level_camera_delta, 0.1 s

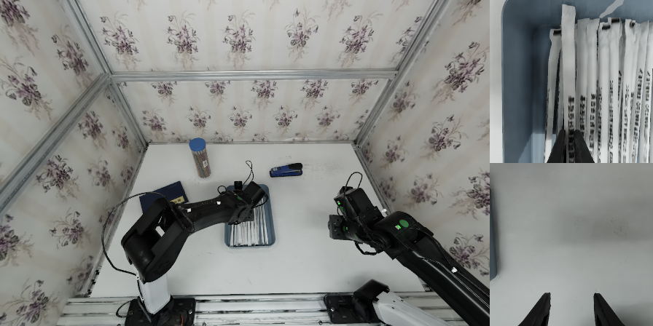R 292 623 268, 3 89 46, 100 0 -7, 40. L -24 751 374, -3 91 41, 100 0 6, 7. Camera 789, 0 76 65, 100 0 0

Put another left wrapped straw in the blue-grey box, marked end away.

R500500500500500500501 L497506493499501501515
